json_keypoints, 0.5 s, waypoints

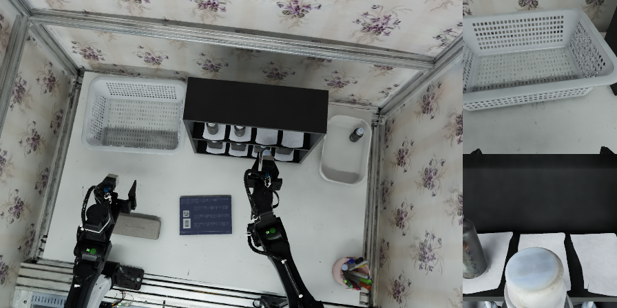R 443 -119 274, 97 9 -22, 9 -100 0, 35. L 297 301 195, 91 0 -42, 0 -100 0, 74. Camera 157 -62 1481, 22 4 -97, 20 -98 1
{"right": {"points": [326.5, -129.4, 299.6, 440.6, -91.4, 273.5, 445.7, -145.7, 273.7]}, "left": {"points": [188.1, 300.8, 245.6, 296.9, 253.7, 195.1, 296.8, 347.9, 194.9]}}

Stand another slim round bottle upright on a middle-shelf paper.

{"right": {"points": [377.6, -124.6, 298.6, 492.1, -89.1, 272.9, 496.6, -139.1, 273.0]}, "left": {"points": [188.4, 300.6, 245.7, 297.1, 253.6, 195.0, 297.1, 347.6, 195.0]}}
